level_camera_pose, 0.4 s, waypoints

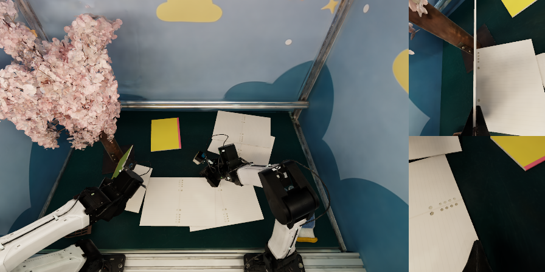R -4 831 469, -69 66 30, 41 1 91, 0. L -319 732 377, -34 60 72, 80 59 -11, 2. Camera 885, 0 78 63, 100 -1 0
R499708367431566530541501591000 L420683344466560572580559489002

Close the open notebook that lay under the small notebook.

R499707368431565531541501591000 L407687342465565568573564476000
